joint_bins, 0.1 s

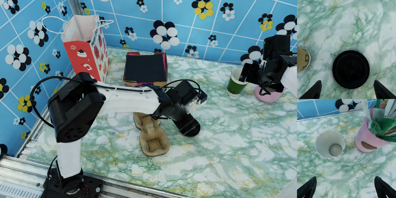R joints 8 103 90 -41 12 15, 471 -276 184, 59 -14 -80, -20 -98 2, 94. L joints -48 107 72 -21 0 1, 312 -42 73, 36 -40 -84, -75 -66 0, 82. Camera -107 7 728, 59 14 -80, 23 -97 -1

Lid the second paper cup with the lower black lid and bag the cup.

128 128 128 128 128 128 255 127 133 129 132 127 127 224
